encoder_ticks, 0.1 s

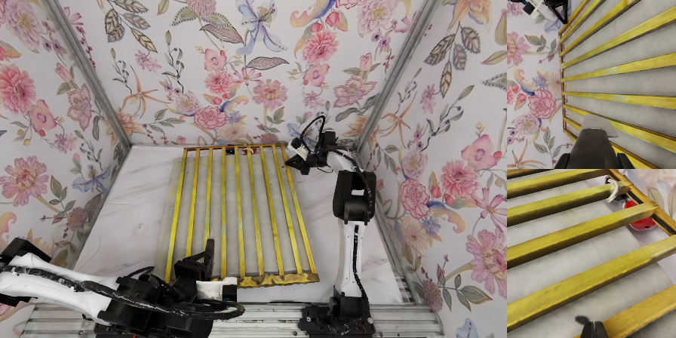R joints -3 141 116 -37 -56 -58, 557 -200 98, 31 81 -49, 93 -36 0, 0. L joints -102 62 51 -54 -61 16, 100 66 227, 82 -37 -44, -47 0 -88, 33. Camera -126 -41 842, 66 -1 -75, 0 -100 1
2008,3652,3369,1626,1408,1393,0,890,2756,2627,1432,1355,2228,33

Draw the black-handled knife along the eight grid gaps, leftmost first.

2012,3660,3362,1615,1442,1393,0,983,2718,2594,1637,1437,2451,0
